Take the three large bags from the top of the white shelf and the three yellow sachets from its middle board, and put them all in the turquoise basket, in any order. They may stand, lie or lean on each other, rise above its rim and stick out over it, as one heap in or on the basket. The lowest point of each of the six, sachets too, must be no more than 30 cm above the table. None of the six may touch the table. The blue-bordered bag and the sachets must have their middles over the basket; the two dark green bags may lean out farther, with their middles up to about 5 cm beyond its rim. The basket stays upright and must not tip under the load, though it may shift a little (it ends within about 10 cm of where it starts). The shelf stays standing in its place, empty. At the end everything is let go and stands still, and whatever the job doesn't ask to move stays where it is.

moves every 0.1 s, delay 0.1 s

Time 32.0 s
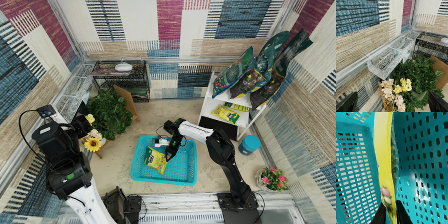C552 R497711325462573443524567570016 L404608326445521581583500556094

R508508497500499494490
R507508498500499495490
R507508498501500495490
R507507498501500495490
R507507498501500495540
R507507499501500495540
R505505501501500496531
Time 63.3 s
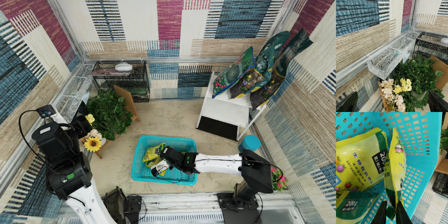C552 R489701330448569550451428549015 L404608326445521581583500556094

R507509499499500495490
R507509498499500495490
R507509498499500495490
R507509498499500495490
R506508498499500496490
R505507498499500496490
R503504498499499497540
R500500498499499497540
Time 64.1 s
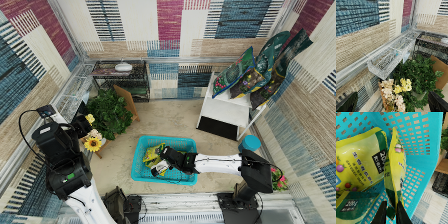C552 R490702330450571550450429550025 L404608326445521581583500556094

R498497498499499499531
R487482500500499506500
R484469500501498511500
R485463497501498511500
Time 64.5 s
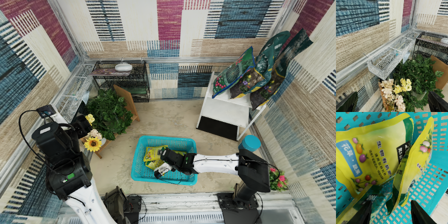C552 R495708329460577549442437552055 L404608326445521581583500556094

R492448494502499514500
R499432491502500516500
R505416498505505522500
R509411506507509526500
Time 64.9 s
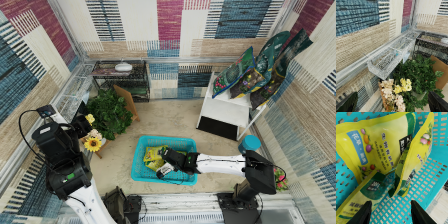C552 R500700327460576551443436552056 L404608326445521581583500556094

R515412517508514529500
R521416523509517531500
R528415528510520534500
R532410530512522537500
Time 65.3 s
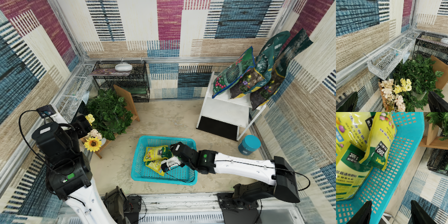C552 R510681332457565563463424553056 L404608326445521581583500556094

R535403530514523541507
R537398529515524544507
R541395527517524546506
R544393525519524548500
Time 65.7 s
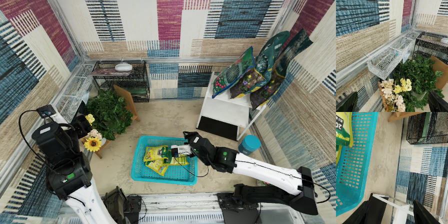C552 R525662341462546580497413549063 L404608326445521581583500556094

R548391522520523549500
R552390519522523550500
R557388514524522550500
R560384509527522551500
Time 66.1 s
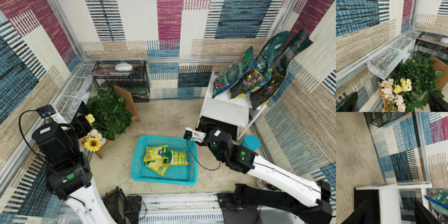C552 R541644349476526594533412533064 L404608326445521581583500556094

R564380504530521552500
R568379499532521553500
R573381494535520552500
R576383490537520551500
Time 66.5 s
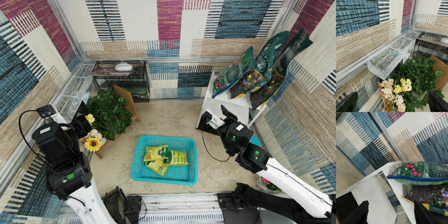C552 R560623354499503600565424504064 L404608326445521581583500556094

R578385483540519548500
R579387476542519546500
R576393474544517541500
R573400473544515536500
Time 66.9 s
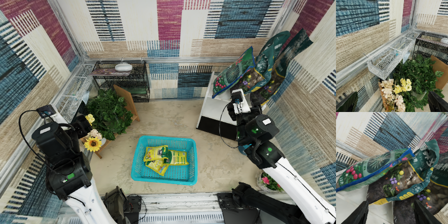C552 R584601355529483594581452466064 L404608326445521581583500556094

R562414479540510528500
R549425486536505520500
R529440490530498513500
R514448490526493509500
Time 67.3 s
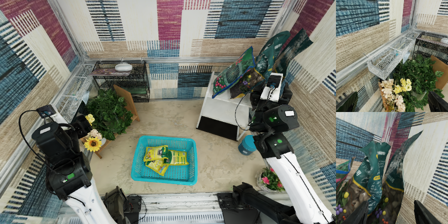C552 R604589358553474581577475441064 L404608326445521581583500556094

R502453485523490506500
R497451477522490504500
R496451473522491503500
R497454474520492503500
